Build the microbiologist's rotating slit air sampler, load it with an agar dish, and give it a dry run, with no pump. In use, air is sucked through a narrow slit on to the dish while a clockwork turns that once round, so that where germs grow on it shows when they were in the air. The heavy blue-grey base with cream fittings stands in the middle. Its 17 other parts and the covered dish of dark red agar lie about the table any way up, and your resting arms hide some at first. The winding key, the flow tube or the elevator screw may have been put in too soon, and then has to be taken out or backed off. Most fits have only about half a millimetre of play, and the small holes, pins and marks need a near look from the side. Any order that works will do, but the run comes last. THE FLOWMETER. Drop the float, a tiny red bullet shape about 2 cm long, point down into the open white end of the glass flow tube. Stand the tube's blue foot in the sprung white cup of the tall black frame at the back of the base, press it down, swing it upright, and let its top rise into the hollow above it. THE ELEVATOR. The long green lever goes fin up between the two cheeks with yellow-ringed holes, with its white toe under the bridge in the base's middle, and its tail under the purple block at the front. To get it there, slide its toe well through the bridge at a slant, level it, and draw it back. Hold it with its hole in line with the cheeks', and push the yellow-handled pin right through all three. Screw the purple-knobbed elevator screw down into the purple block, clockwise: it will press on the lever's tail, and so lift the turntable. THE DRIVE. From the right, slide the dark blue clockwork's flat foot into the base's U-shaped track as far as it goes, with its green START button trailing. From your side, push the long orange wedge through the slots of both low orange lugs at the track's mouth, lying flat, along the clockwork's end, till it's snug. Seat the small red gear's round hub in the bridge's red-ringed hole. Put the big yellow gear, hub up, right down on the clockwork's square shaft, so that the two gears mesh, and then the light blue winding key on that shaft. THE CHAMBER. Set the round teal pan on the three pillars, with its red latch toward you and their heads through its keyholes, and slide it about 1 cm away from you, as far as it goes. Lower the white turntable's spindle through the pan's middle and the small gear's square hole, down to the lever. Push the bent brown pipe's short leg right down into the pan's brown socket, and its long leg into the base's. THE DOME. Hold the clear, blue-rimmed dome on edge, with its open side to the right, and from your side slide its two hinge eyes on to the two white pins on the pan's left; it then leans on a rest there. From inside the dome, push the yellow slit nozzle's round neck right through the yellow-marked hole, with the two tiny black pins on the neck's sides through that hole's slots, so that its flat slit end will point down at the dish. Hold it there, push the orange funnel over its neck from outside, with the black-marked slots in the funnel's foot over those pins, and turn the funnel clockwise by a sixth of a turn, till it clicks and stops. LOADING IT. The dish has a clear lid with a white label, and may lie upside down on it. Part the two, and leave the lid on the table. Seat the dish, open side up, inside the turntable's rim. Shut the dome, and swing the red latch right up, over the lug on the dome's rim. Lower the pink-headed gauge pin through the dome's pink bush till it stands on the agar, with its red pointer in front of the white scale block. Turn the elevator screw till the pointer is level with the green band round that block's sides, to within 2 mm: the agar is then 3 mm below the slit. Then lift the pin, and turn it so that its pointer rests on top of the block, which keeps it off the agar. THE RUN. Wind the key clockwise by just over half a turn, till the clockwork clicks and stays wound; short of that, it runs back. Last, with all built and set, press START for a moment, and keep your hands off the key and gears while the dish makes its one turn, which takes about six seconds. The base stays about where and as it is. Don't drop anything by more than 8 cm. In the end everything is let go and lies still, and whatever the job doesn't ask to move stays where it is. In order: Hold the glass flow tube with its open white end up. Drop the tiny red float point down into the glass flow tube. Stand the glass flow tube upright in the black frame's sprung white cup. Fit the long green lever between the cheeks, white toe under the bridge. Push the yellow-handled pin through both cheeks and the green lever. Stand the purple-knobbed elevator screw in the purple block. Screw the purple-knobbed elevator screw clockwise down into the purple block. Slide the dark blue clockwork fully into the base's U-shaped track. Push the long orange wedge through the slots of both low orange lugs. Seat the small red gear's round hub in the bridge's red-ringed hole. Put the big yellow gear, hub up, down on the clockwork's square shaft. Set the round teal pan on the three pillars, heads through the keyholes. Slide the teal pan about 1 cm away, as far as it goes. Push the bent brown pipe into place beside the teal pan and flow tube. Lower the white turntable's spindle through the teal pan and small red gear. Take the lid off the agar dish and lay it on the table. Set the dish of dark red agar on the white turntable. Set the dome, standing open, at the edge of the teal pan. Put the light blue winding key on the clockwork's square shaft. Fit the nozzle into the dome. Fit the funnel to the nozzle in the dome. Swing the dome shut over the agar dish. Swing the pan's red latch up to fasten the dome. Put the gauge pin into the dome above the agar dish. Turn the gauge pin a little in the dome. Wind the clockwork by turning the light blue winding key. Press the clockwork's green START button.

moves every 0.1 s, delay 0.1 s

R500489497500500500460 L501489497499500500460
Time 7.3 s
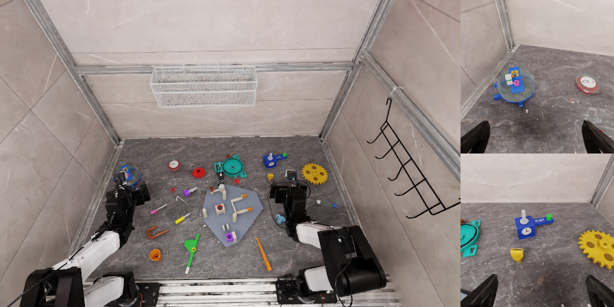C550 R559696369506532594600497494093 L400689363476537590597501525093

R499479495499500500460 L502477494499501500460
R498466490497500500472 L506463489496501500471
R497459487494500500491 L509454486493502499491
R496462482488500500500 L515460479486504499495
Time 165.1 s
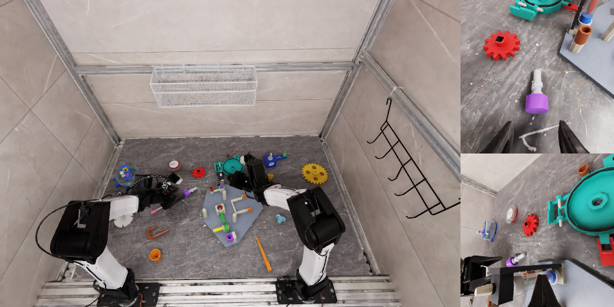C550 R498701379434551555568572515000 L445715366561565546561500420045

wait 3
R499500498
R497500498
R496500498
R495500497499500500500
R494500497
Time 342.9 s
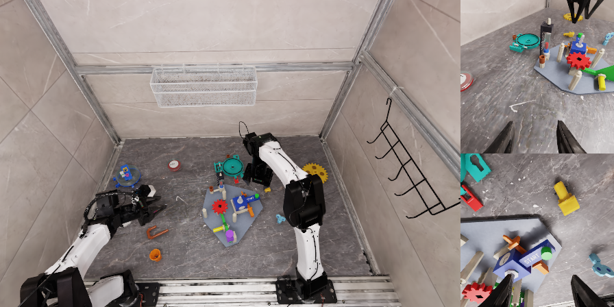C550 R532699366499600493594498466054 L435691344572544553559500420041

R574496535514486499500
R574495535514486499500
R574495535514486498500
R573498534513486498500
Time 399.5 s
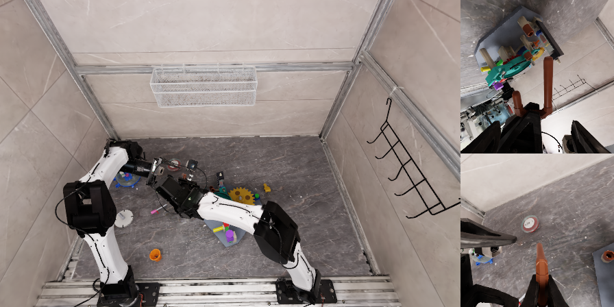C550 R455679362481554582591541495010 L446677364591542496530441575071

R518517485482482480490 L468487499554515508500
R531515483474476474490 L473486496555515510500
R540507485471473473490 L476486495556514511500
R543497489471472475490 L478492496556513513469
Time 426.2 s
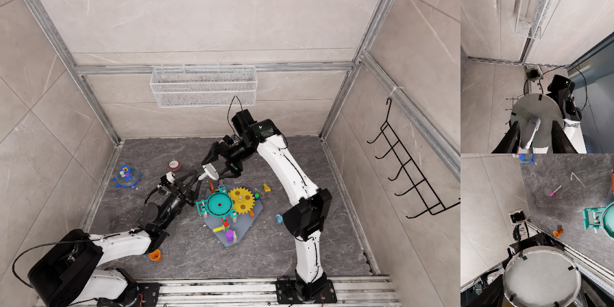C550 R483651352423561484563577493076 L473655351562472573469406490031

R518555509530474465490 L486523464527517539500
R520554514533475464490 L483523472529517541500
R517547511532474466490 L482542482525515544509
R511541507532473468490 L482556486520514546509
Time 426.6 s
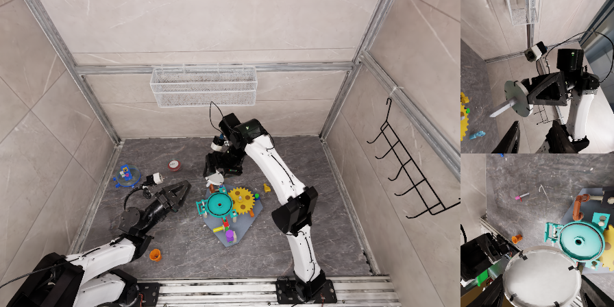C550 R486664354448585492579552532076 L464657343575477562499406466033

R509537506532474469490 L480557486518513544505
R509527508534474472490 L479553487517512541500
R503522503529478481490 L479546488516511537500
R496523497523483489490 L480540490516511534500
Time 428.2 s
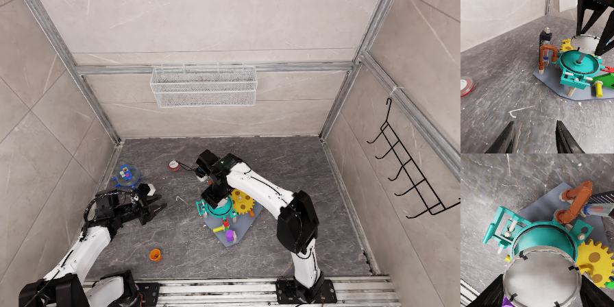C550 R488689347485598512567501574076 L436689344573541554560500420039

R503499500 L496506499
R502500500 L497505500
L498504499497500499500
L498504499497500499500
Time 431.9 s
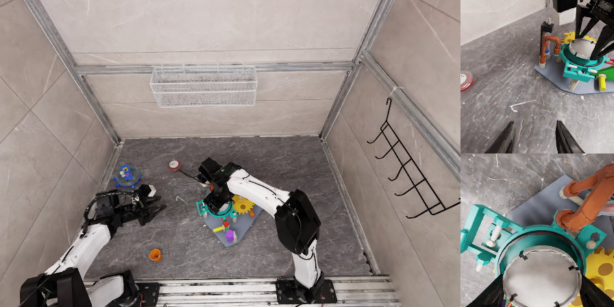C550 R489700348486598514567498574076 L435691344572544554560500420039

R500505501
R500503501
R500503501
R500503501
R500503501
R500503501
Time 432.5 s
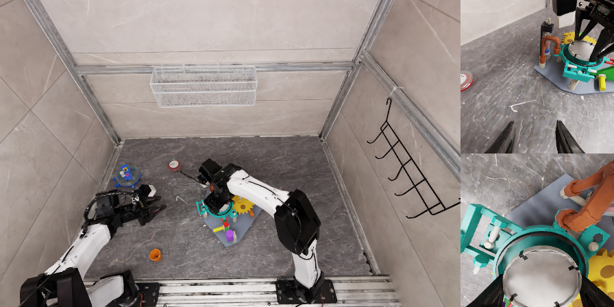C550 R489701348486598514567498574076 L435691344572544554560500420039

R500502501
hold
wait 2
R500501501500500500514
R500501501500500500511
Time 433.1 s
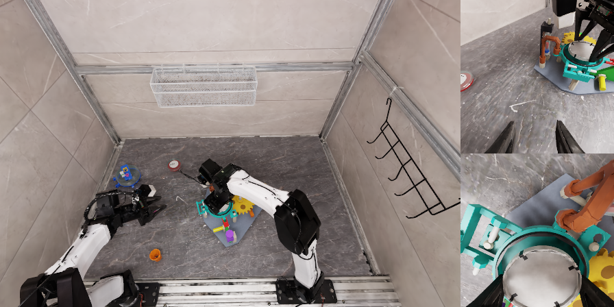C550 R489701348486598515568498574078 L435691344572544554560500420039

R500501501500500500507
hold
R498501499
R498501499
R499501499
R499501499
R499501499
R499501499
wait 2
R500496499 L494507510487491503540
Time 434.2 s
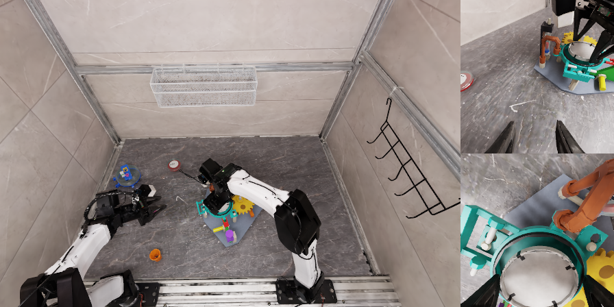C550 R490701348486598515568498573087 L435691344572544554560500420039

R501490498 L488514519474483506540
R502484497 L484513538466477510533
R503478497 L483512548463474514514
R498462504502493516500 L482514557464473517507
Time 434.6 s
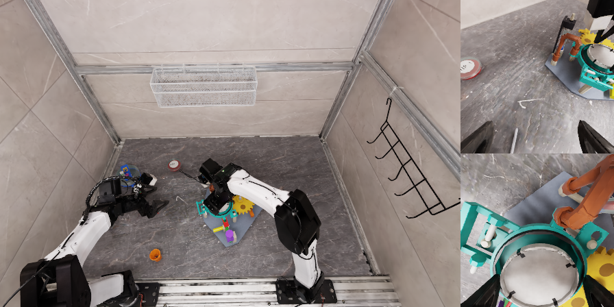C550 R490700348487598514568498573087 L432690354563557553569489429088

R495449510503486532500 L480518559465472520500
R520448511508485541500 L480528558467472522500
R541452511514485545500 L480534554469473523500
R556464503522486542500 L481540550473475524500
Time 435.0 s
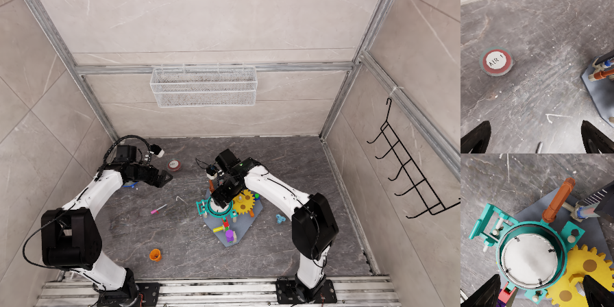C550 R497692351464592514564513576087 L430691379541579546586484451091

R556468502529485540500 L482543548476477524500
R554472499537486535460 L489541549484482520500
R554473499542487530460 L495537551491486516500
R551480496541491522473 L497536532493491512500
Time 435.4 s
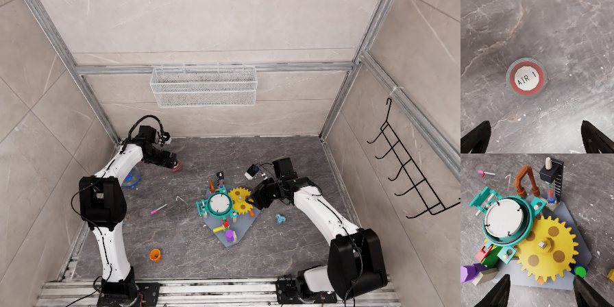C550 R523689350436570531558518579057 L428701402519591538595493470091

R547485495539494516492 L498536515493495509500
R536494491529497510500 L497528498493497507500
R528501489519500507500 L497518494494498506500
R512497493513498504500 L498510494496499505500
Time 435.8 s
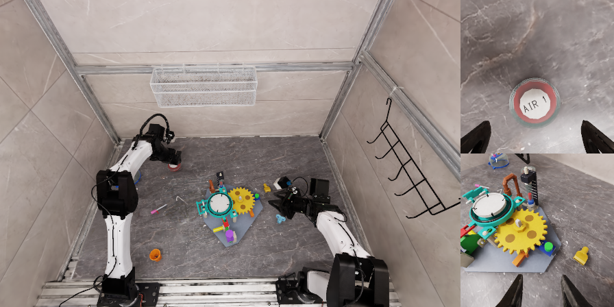C550 R542692347429550550561506579040 L428709409513593536597496475091

R501492497510496503500 L499508495496499505500
R496487500509495502500 L499509495496499505500
R496488500507496502500 L499509495497499504500
R497490499506497502500 L500510494497500504500
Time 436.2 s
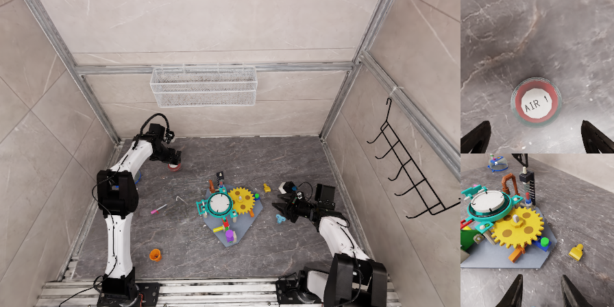C550 R544693346429546553560502580040 L428709409511593535597498475091

R497491498505497502500 L499509495497500503500
R498493498504498502500 L498508495497500502500
R498496499 L498507496
L499504498
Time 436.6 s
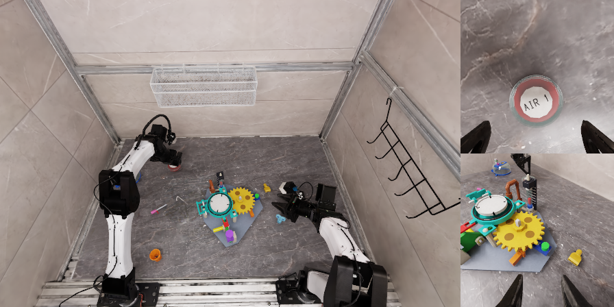C550 R544690346427542553559499581040 L428711409508594533597500475091

hold
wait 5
L501505503
L501511505
L501511505500501499500
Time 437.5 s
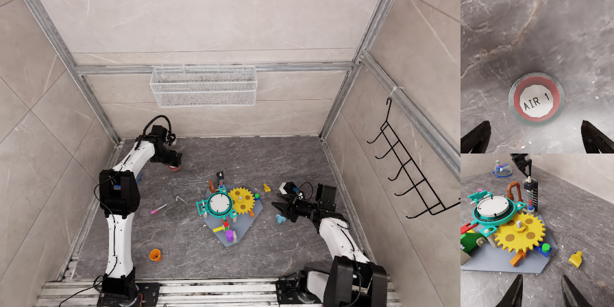C550 R544690346426541553558499581040 L428712408508594532597500475091

L502513506
L502511508
L503509509
L503508509503501499500
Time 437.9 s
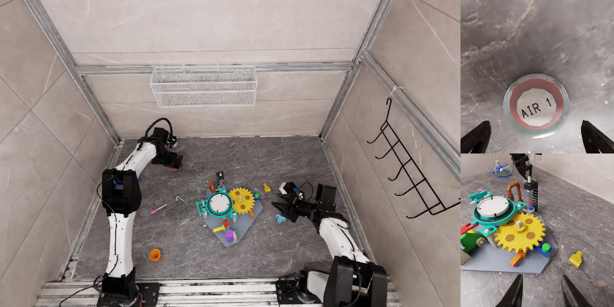C550 R544690346426541553558499581040 L428717408508595530597500475091

L503505509503501499500
L502505509503501499500
L502506509
L503507508
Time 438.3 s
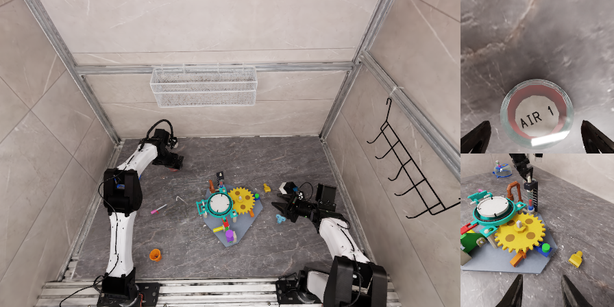C550 R544690346426541553558499581040 L428720409508595531597500475091

L503504508
L502500507
L502497507
L502496507
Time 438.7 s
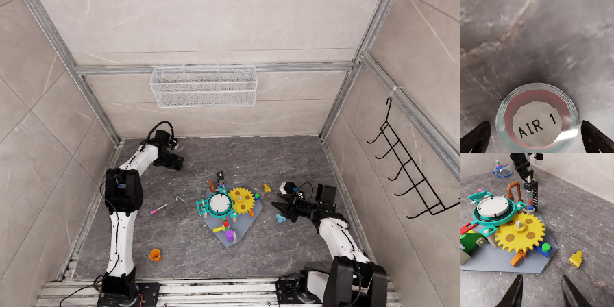C550 R544690346426541553558499581040 L428722410508595530597500475091

L502497506
L502497506
L502497506
L502497504
L502497503
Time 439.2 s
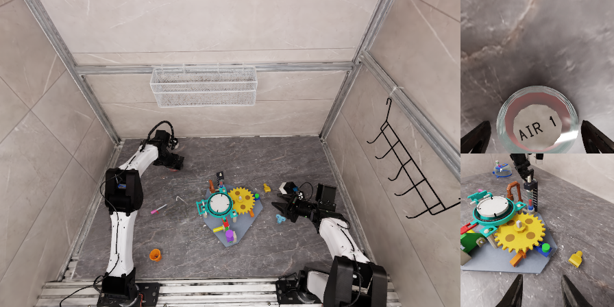C550 R544690346426542553558499581040 L428722411508595531597500475091

L501497503
L501497502
L500497502
hold
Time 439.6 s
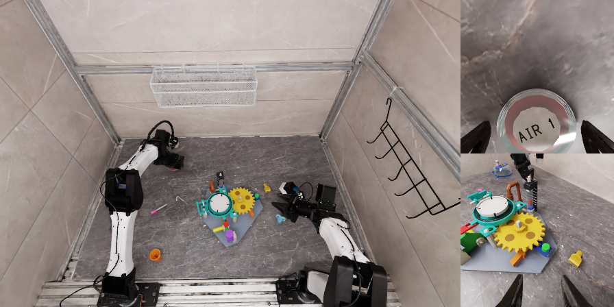C550 R544690346426542553558499581040 L428721411509594532597500475091

hold
L500501499499500500480
L500501498499500500480
L500501498499500500489
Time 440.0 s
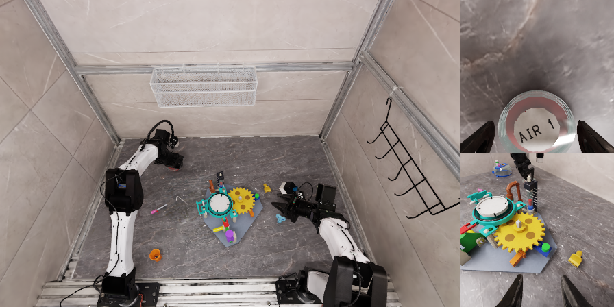C550 R544690346426542553558499581040 L428721412509594533597500474079

L500502498
L500502498
L500501498
L499501498499500500506
L499501498
L500502498
L500501498
L500502498
L500501498
L500501498
L500501498
L500501498
L500501498
L500501498
L500501498
L500501498
hold
L500500498
L500498497
L500497497499500500500
L500495497
L500493497
L500491497
L500489497
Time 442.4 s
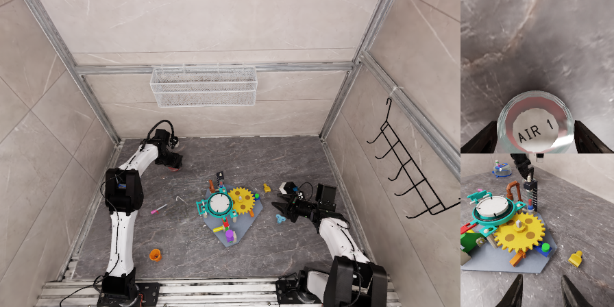C550 R544690346426542553558499581040 L429721412509594533597499474076

L499487498499500501500
L497479501502500500500
L495472505506501500500
L488466498509502500500
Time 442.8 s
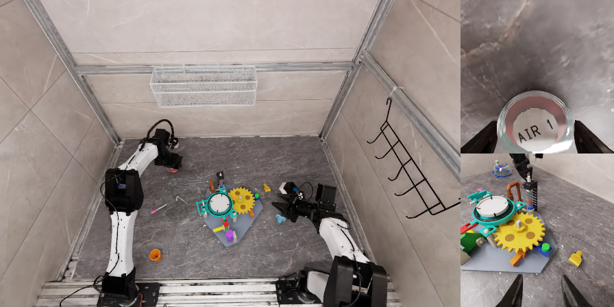C550 R544690346426542553558499581040 L428720409509595528597499474076

L482459489511504500500
L477454484512503500500
L468460492513501500500
L464471499513499500500
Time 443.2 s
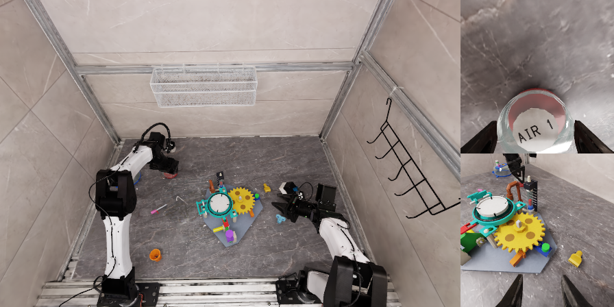C550 R544690346426542553558499581040 L424717400510596526596498471076

L464483500511498500500
L470488501509498500500
L476487506509499500500
L481483512511499501500
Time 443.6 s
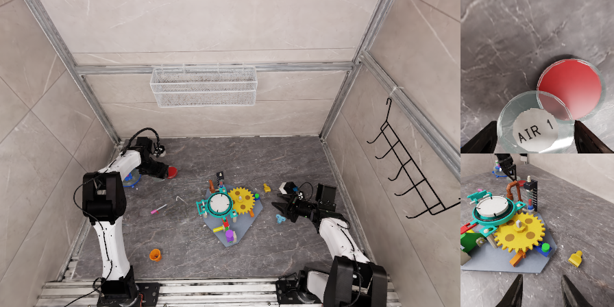C550 R544690346426542553558499581040 L414719395510596526596498473076

L481486511510499501500
L481488510509498501500
L483488509508498502500
L485490507506497502500
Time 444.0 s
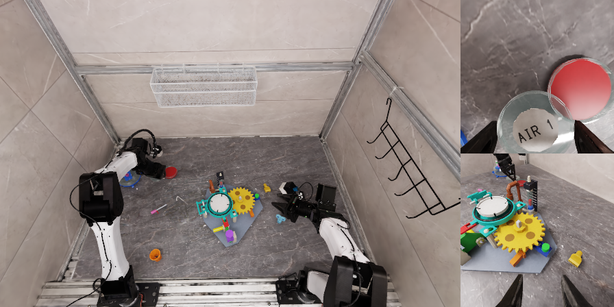C550 R544690346426542553558499581040 L411719396512595529596497472076

L487492505505497503500
L487495503504497503500
L486497502504497503500
L486500501503497503500
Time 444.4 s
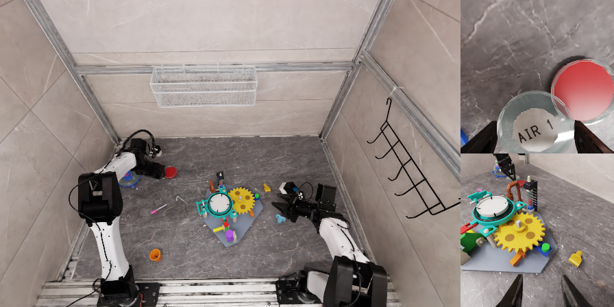C550 R544690346426542553558499581040 L411719396512594530596496472076

L486500501502497503500
L486499501502497504500
L486499501502497504500
L486499501502497504500
L486499501502497504500
L486499501502497504500
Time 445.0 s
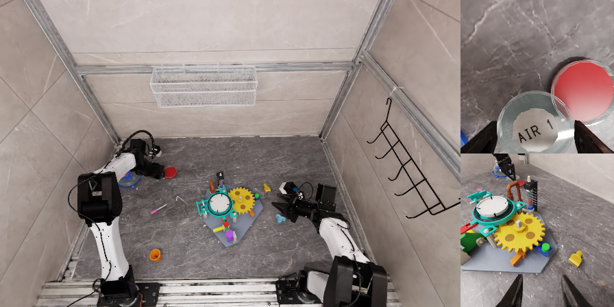C550 R544690346426542553558499581040 L410719396513594531596496472076

L487499501501497504500
L488499500501497503500
L492499500500498503500
L495499500500498503500
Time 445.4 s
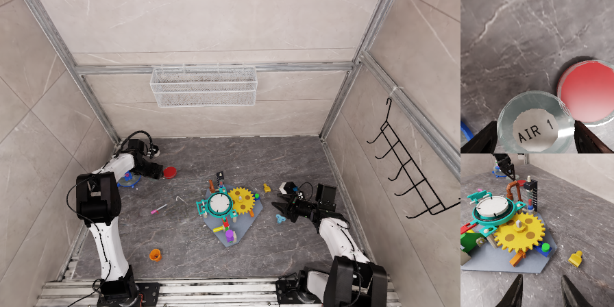C550 R544690346426542553558499581040 L408720396512594533596497474076

L496499499
L496499499
L498499499
hold
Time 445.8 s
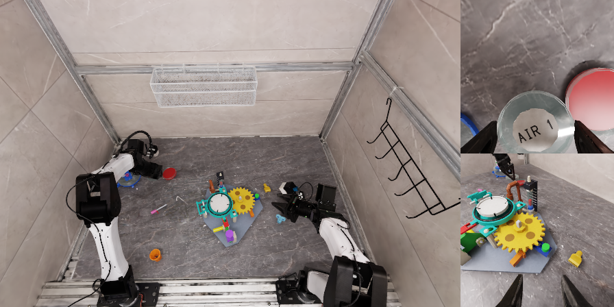C550 R544690346426542553558499581040 L407719396508594533597500475076

L503500500
L507497503501501496500
L508495506503502496500
L508495506503502496500
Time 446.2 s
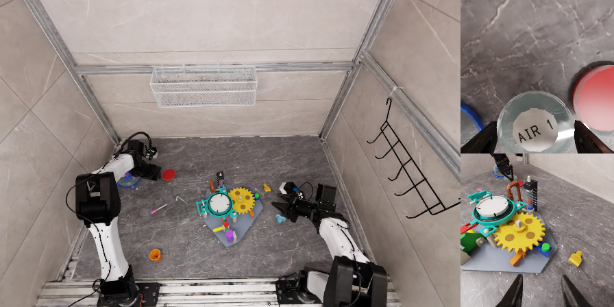C550 R544690346426542553558499581040 L405721395505595531597503476076

L507495506503501496500
L505495506503501497500
L504495506502501498500
L502495506
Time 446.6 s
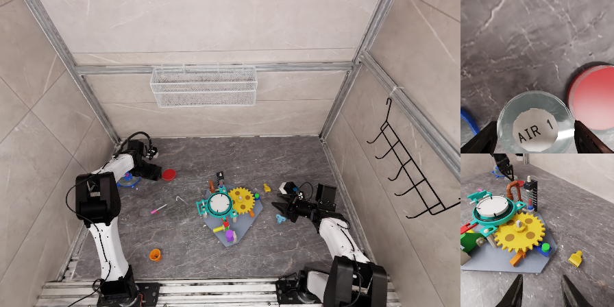C550 R544690346426542553558499581040 L406721395508595531597500476076

L501496505
L500498503
hold
hold
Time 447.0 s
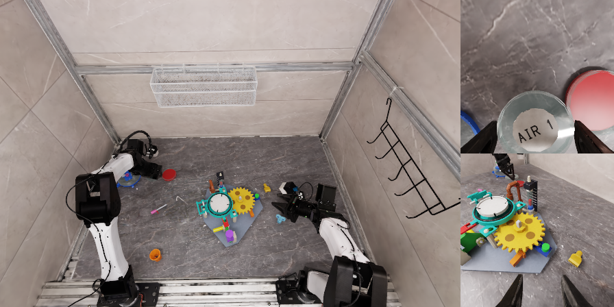C550 R544690346426542553558499581040 L407719396509594532597499475076

L498494497
L496487493
L495488478
L493489464
L493490467
L493491472
L494494477503501500500
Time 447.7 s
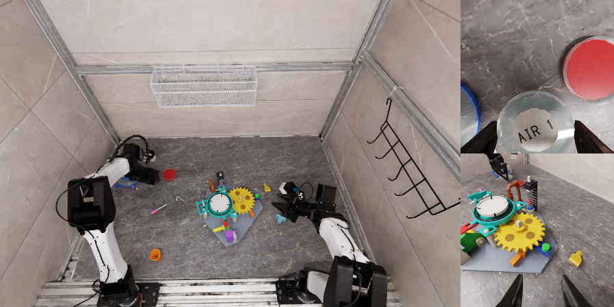C550 R544690346426542553558499581040 L405718387509595530597498476076

L495498472
L495496477
L496499486
L497502492503501501500
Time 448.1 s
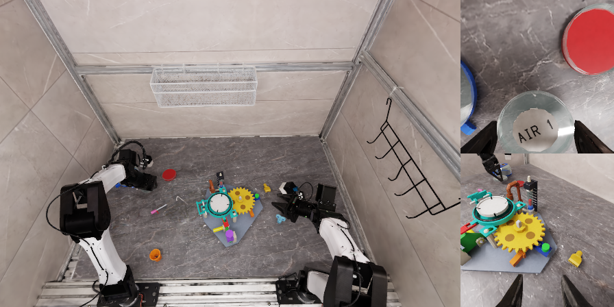C550 R544690346426542553558499581040 L404718380510595530597498476076

L498505494
L497506494
L497503496
L497504496
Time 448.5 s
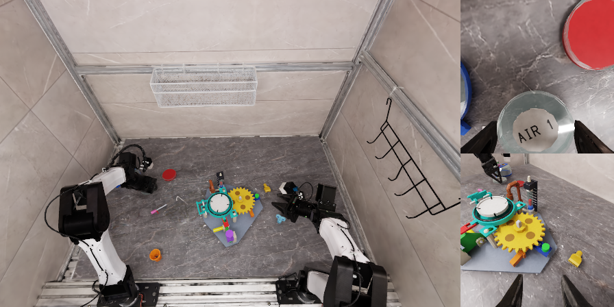C550 R544690346426542553558499581040 L404720378510594531597498476076

L497505496
L498507496
L498506495
L498505495
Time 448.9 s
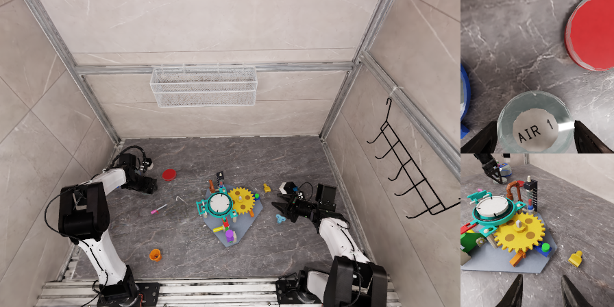C550 R544690346426542553558499581040 L404721379509594533597499476076

L498505494
L498505494
L498505493
L498505493
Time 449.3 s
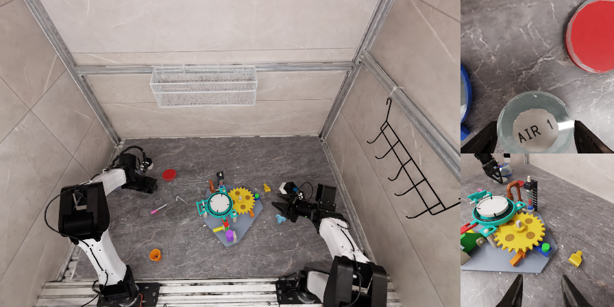C550 R544690346426542553558499581040 L404721379509594534597499476076

L498504494
L499501497
hold
hold
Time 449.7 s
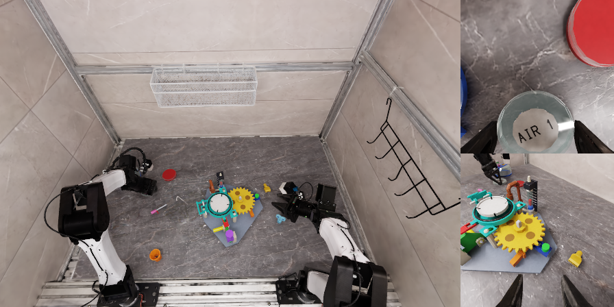C550 R544690346426542553558499581040 L404722378509594533597499476076

hold
hold
hold
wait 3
L500500499499500500514
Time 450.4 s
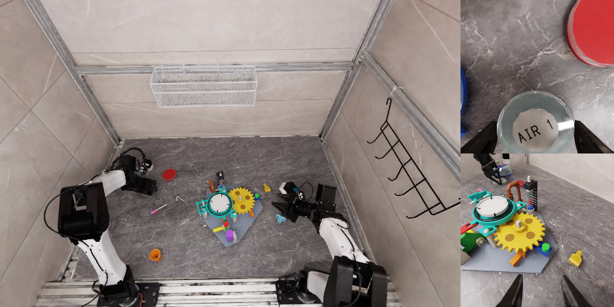C550 R544690346426542553558499581040 L404722378509594533597499475075

L500500499499500500512
L500499499499500500508
hold
hold
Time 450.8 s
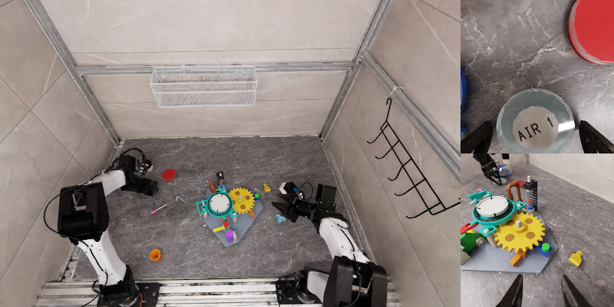C550 R544690346426542553558499581040 L403723377509594532597499476087

L500499502
L500498502
L500498503
L500498503
L500498503
L500498503
L500498503
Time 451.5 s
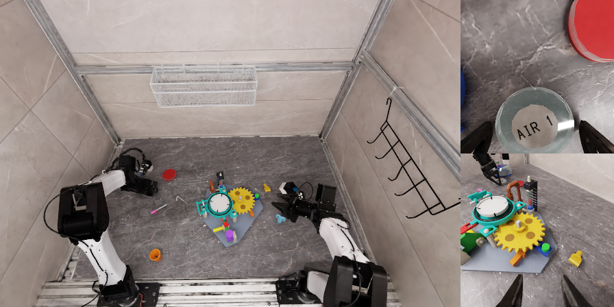C550 R544690346426542553558499581040 L403723377510594532597498476087

L500499502
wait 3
L500494499
L500488498
L501481497
